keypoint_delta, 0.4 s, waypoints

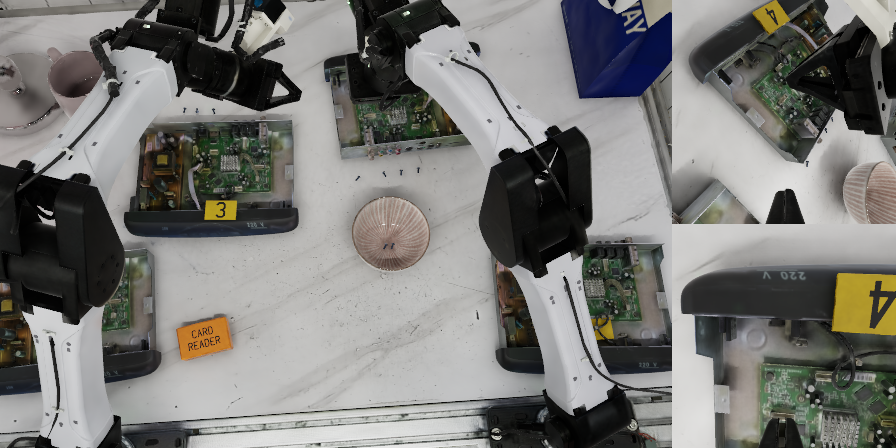R 54 769 477, -13 96 27, 98 9 16, 4. L -65 707 434, 72 67 15, 63 -55 -55, 0. Camera 833, 0 95 32, 100 0 0

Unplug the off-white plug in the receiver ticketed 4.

R498531504499496508490496506 L492474492506495500507495501
